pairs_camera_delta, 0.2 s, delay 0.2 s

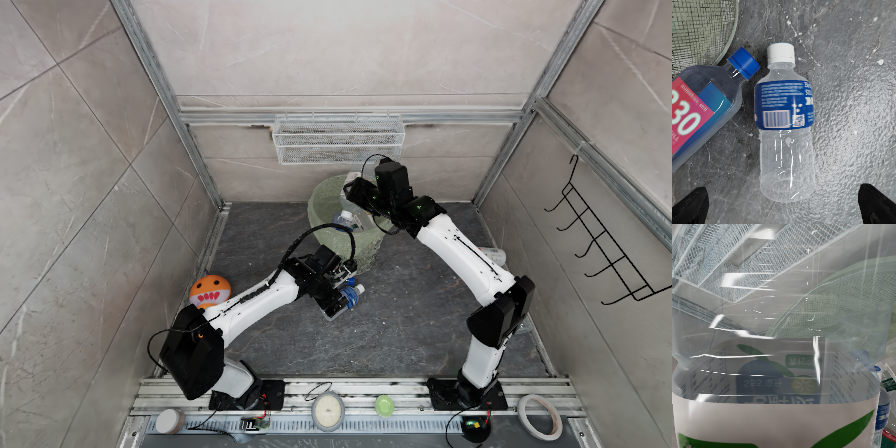R 53 -91 783, -50 -29 81, 74 35 58, 60. L -10 214 826, 33 41 85, 56 64 -52, 91. Camera 902, 0 -64 -77

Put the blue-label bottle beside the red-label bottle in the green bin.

R: position x=-3 y=+38 z=+51 rotation rx=-12.0 ry=+7.1 rz=-7.6 grip=-25 | L: position x=+21 y=+8 z=+35 rotation rx=+2.3 ry=+0.6 rz=-3.3 grip=+1
